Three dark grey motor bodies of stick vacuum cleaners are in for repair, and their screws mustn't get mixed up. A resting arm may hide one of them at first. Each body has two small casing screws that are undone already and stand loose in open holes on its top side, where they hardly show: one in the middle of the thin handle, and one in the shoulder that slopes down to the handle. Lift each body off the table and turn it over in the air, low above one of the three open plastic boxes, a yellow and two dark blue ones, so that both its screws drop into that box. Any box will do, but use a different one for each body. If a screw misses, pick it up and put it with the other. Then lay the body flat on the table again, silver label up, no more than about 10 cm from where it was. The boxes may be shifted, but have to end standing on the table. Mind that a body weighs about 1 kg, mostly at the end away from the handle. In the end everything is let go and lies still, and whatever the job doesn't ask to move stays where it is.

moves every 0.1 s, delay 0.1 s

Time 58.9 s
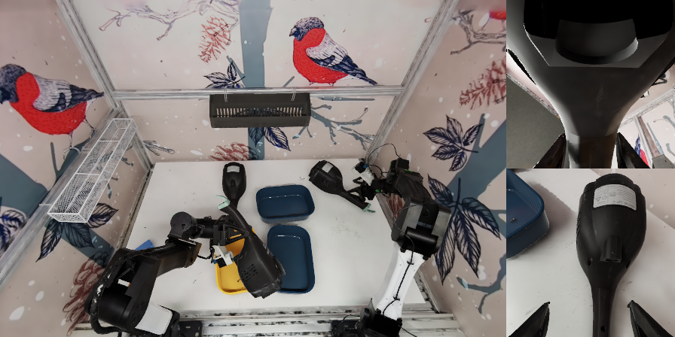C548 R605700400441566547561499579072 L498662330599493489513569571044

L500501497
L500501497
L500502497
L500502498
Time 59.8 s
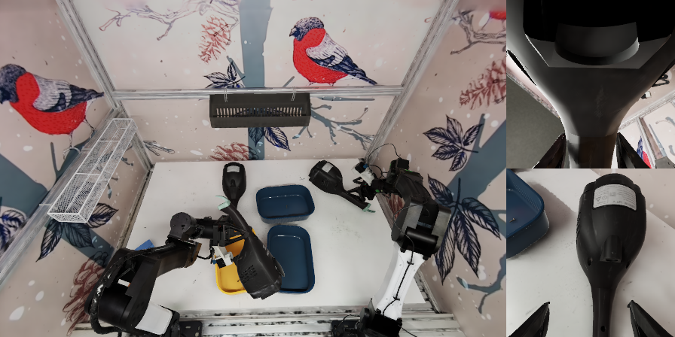C548 R605700400441566547561499579072 L498662329599493488514568572044

hold
L500500502495500501490
L500499503491500502490
L500501506483499503490
L500501509477498504490
L500504510474498504490
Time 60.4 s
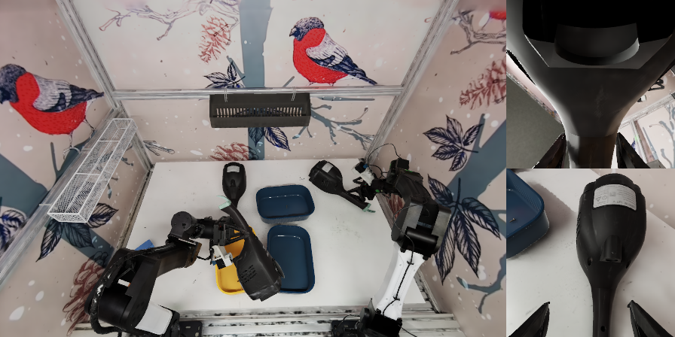C548 R605700400441566547561499579072 L499663329599494488513575565044

L500506512472497504490
L500511513471496503490
L500517514469495504490
L499523514467494504490
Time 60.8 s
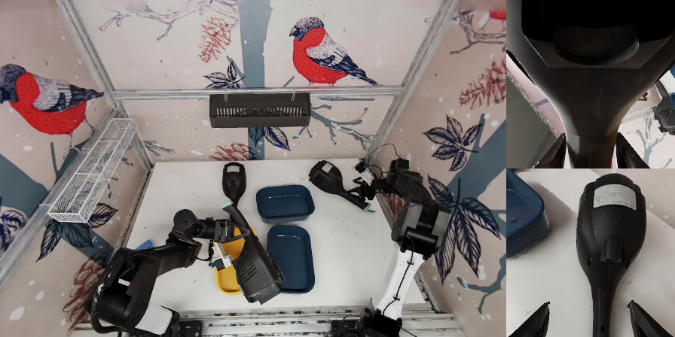C548 R605700400441566547561499579072 L499666331599495490509588546044

L498526512467494504490
L497527510466494504490
L495526509465494503490
L491520509465492502490
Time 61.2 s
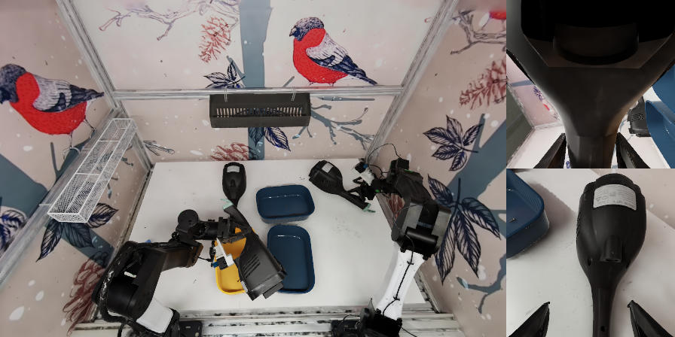C548 R605700400441566547561499579072 L499671335600496497504597525044

L488515509466491501490
L485509509468489500490
L484504508469488500490
L483497507472488498490
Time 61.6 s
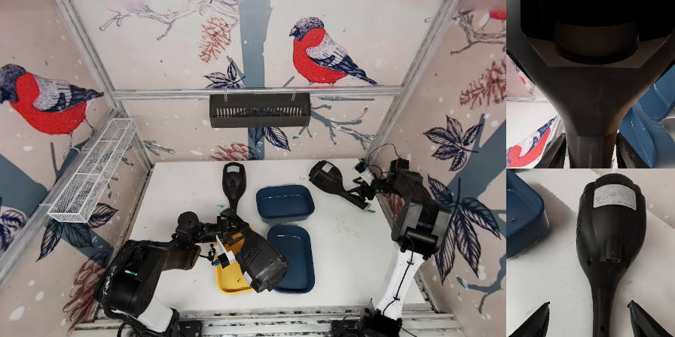C548 R605700400441566547561499579072 L496678340599500512501600492044

L482491506474488497490
L482489505476488495490
L481488504477488495490
L481486504478489494490
